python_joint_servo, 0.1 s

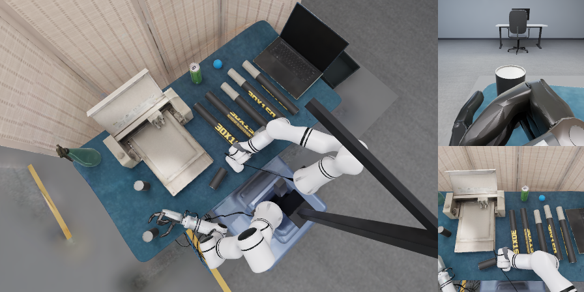R joints 97 -115 24 -56 84 98 -8, 294 -137 30, 48 24 -84, 6 -97 -24, 48, tips -27 93 120, -37 133 139, -36 83 85, -46 84 66, -63 80 59. L joints -13 -115 4 -49 45 103 110, 258 533 94, -6 98 -18, 100 6 0, 79, tips 9 79 131, 20 147 144, 23 80 81, 36 84 68, 53 80 60. Camera 188 199 1258, 15 -13 -98, -65 -76 0
right.servo_j([1.698, -2.014, 0.428, -0.977, 1.463, 1.719, -0.131])
right.gripper.move(0.048)
right.move_thumb(-0.027, 0.093, 0.120)
right.move_index(-0.037, 0.133, 0.139)
right.move_middle(-0.036, 0.083, 0.085)
right.move_ring(-0.046, 0.084, 0.066)
right.move_little(-0.063, 0.080, 0.059)
left.servo_j([-0.224, -2.013, 0.078, -0.854, 0.788, 1.799, 1.919])
left.gripper.move(0.079)
left.move_thumb(0.009, 0.079, 0.131)
left.move_index(0.020, 0.147, 0.144)
left.move_middle(0.023, 0.080, 0.081)
left.move_ring(0.036, 0.084, 0.068)
left.move_little(0.053, 0.080, 0.060)

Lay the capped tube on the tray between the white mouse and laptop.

right.servo_j([1.698, -2.014, 0.427, -0.976, 1.463, 1.718, -0.131])
right.gripper.move(0.070)
right.move_thumb(-0.026, 0.093, 0.121)
left.gripper.move(0.085)
left.move_thumb(0.009, 0.080, 0.131)
